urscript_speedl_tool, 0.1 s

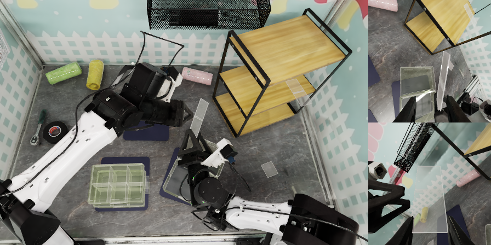R 56 637 300, -11 -8 99, 61 78 13, 43. L 22 590 344, 65 70 31, 76 -52 -40, 40. Camera 863, 4 88 47, 100 -4 0

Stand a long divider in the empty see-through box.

speedl(in_tool([-0.003, 0.003, 0.000, 0.00, 0.00, 0.00]), a=5) # right
rq_move(255) # right
speedl(in_tool([0.000, 0.000, 0.000, 0.00, 0.00, 0.00]), a=5) # left
rq_move(145) # left
